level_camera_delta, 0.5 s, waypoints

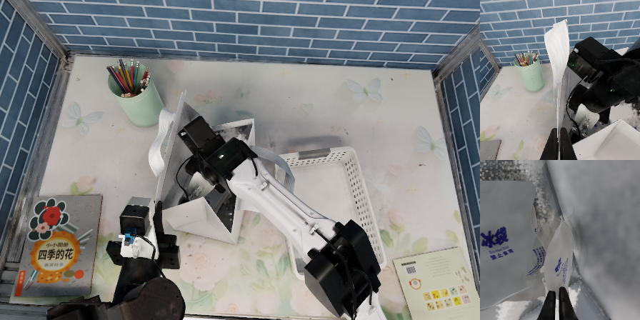R -83 728 233, -30 93 20, -80 -36 48, 4. L -138 521 101, 4 33 94, 100 7 -6, 3. Camera 796, 1 94 34, 100 -1 0

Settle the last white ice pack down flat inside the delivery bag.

R513506502501511495497 L501500500500501499497
